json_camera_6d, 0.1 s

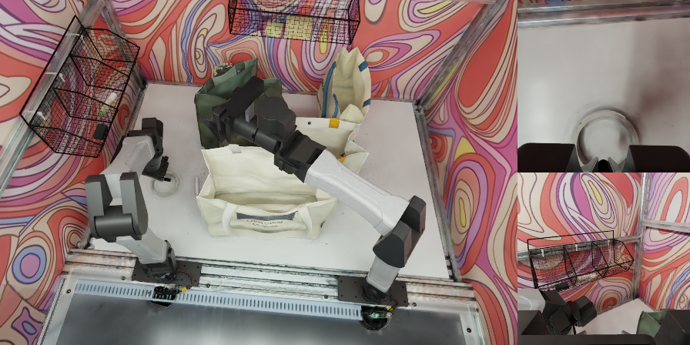R -114 -133 730, -83 -48 28, 55 -73 41, 39. L -319 20 1012, -36 36 86, 18 -88 44, 9. Camera 961, 1 -48 -88
{"right": {"position": [-0.114, -0.133, 0.730], "rotation": [-0.008, -0.493, -0.870, 0.555, -0.726, 0.407], "gripper": 0.039}, "left": {"position": [-0.319, 0.020, 1.012], "rotation": [-0.914, -0.315, -0.257, 0.179, -0.879, 0.441], "gripper": 0.009}}

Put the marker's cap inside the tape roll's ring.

{"right": {"position": [-0.114, -0.133, 0.730], "rotation": [-0.006, -0.494, -0.869, 0.555, -0.725, 0.409], "gripper": 0.039}, "left": {"position": [-0.330, 0.034, 1.030], "rotation": [-0.894, -0.347, -0.283, 0.179, -0.856, 0.484], "gripper": 0.000}}
